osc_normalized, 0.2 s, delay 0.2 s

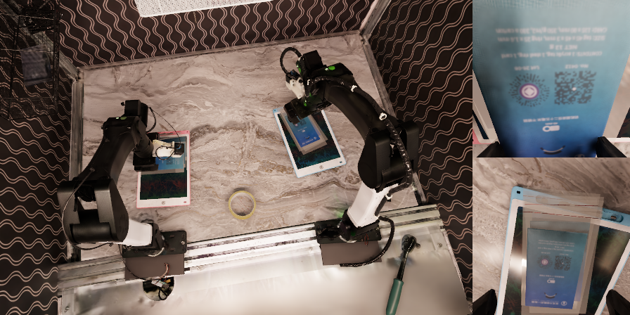R 381 -197 95, 13 4 -99, 43 -90 2, 92. L 269 304 62, -1 3 -100, -100 1 1, 75. Camera -25 36 918, 31 -1 -95, -7 -100 -2

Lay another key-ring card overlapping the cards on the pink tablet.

[-0.002, -0.001, 0.000, -0.004, -0.004, -0.002, -1.00, 0.000, 0.000, 0.000, 0.000, 0.000, 0.000, -0.34]
